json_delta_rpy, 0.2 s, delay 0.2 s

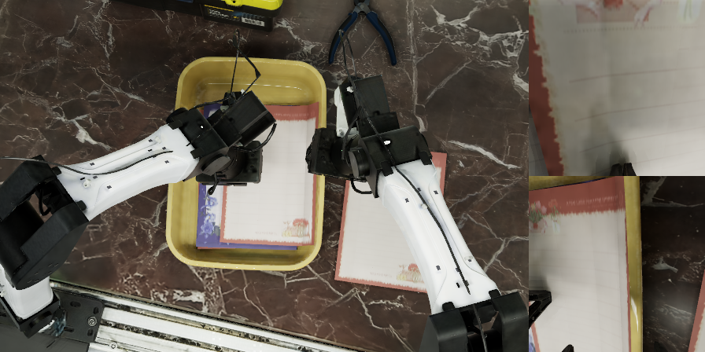R 322 -92 110, 12 36 -93, 12 -93 -35, 45. L 288 30 32, 5 -25 -97, 16 -96 25, 0. Camera 74 -53 1078, 20 4 -98, 21 -98 0

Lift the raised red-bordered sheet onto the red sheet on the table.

{"right": {"position": {"x": 0.1, "y": -0.3, "z": 0.4}, "grip": 0.53}, "left": {"position": {"x": 2.2, "y": -15.0, "z": -0.2}, "rotation": {"roll": -3.5, "pitch": -0.4, "yaw": -0.1}}}
